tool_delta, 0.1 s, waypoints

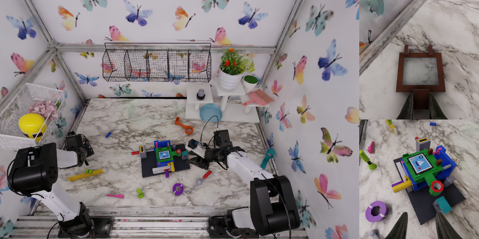R 57 751 390, -79 58 21, 26 0 97, 37. L -511 861 487, -36 72 59, 85 -1 53, 21. Camera 881, 1 77 63, 100 -1 0

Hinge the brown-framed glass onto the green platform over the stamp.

R493534491500500500499 L491501484502490501479
